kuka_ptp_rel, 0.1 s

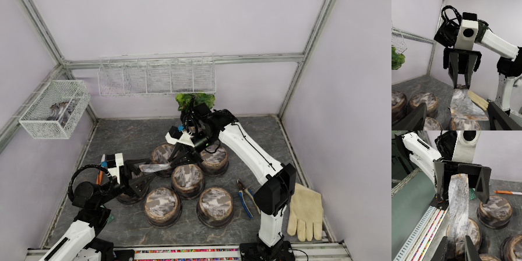R joints 33 105 113 -79 -65 -59, 229 27 319, -38 84 -39, 92 34 -17, 22. L joints -18 44 20 43 47 -30, 210 107 312, 38 -90 22, -91 -32 27, 75. Camera -135 -46 893, 66 -1 -76, -5 -100 -2

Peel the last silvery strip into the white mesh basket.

R: PTP_REL {A1 -0.02, A2 -0.04, A3 -0.06, A4 0.30, A5 0.11, A6 0.13}
R: GRIP(11.6)
L: PTP_REL {A1 -0.21, A2 -0.05, A3 0.22, A4 -0.16, A5 0.02, A6 0.03}
L: GRIP(33.1)
